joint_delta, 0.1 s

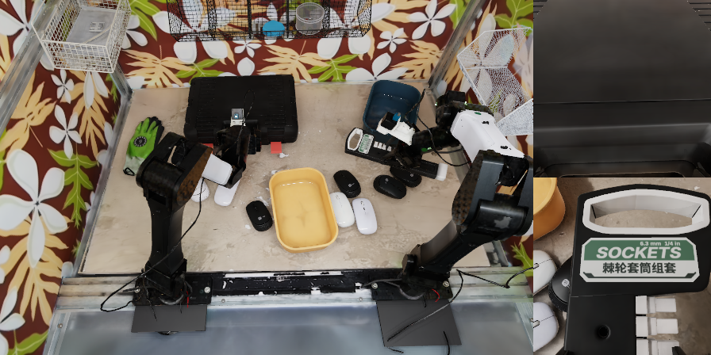R joints -15 92 69 -59 -39 -76, 325 -276 135, 26 58 -77, 90 -43 -2, 56. L joints -27 117 51 43 -25 -10, 479 135 62, 93 -2 -36, -2 -100 -1, 81. Camera -186 44 869, 52 1 -86, -2 -100 -2

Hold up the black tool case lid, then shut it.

R500500500500500500482 L450476477500529512515
